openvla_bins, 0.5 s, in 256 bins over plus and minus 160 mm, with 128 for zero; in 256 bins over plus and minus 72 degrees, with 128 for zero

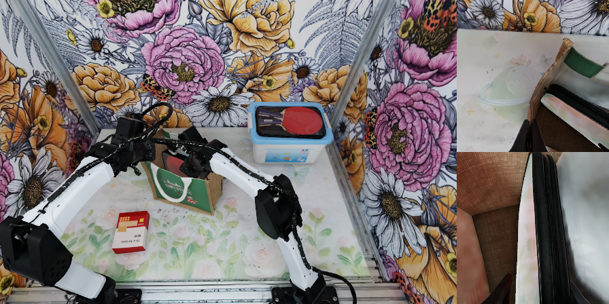R -141 55 915, -38 21 90, 53 -75 39, 48. L -286 -13 850, -4 -11 99, 100 -3 3, 5. Camera 879, 0 -65 -76

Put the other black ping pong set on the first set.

127 129 128 128 128 128 129 128 128 128 128 128 128 0
